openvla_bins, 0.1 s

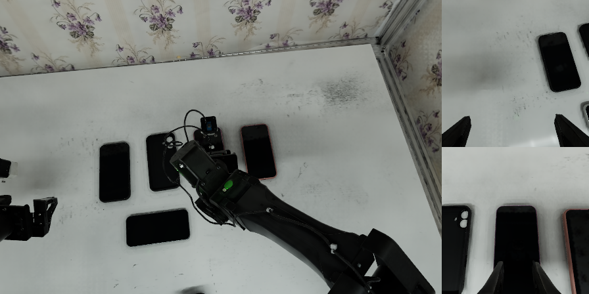R -22 23 738, -9 -33 94, 99 -12 5, 32. L -386 111 634, 3 -25 97, 100 5 -2, 92. Camera 761, 0 -37 -93

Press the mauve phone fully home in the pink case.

127 128 133 128 128 128 87 128 128 128 128 128 128 254
